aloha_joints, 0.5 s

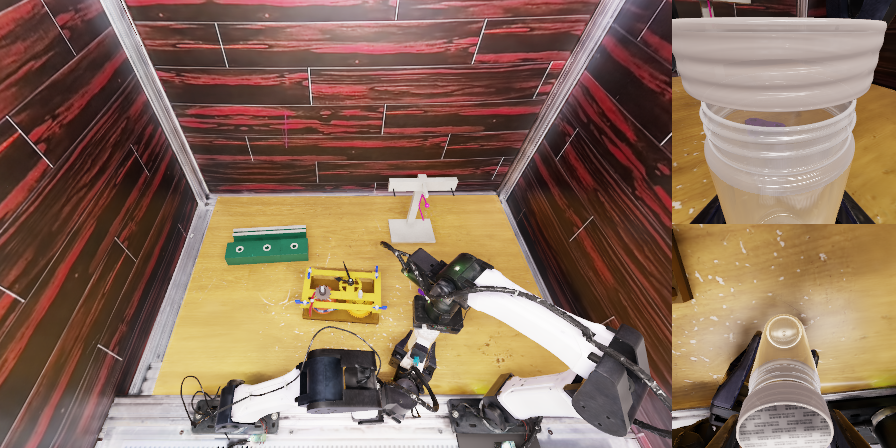R joints 42 79 65 -76 -1 49, 164 -155 143, 0 1 -100, -14 -99 -1, 55. L joints -88 138 54 80 -57 -4, 162 -155 51, 86 -50 -4, -50 -87 0, 55. Camera -124 62 885, 63 0 -77, 0 -100 -1
[-1.530, 2.415, 0.946, 1.392, -0.999, -0.066, 0.59, 0.728, 1.375, 1.129, -1.328, -0.014, 0.855, 0.59]

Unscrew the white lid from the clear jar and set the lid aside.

[-1.530, 2.415, 0.946, 1.392, -0.999, -0.066, 0.81, 0.728, 1.375, 1.130, -1.330, -0.014, 0.848, 0.15]
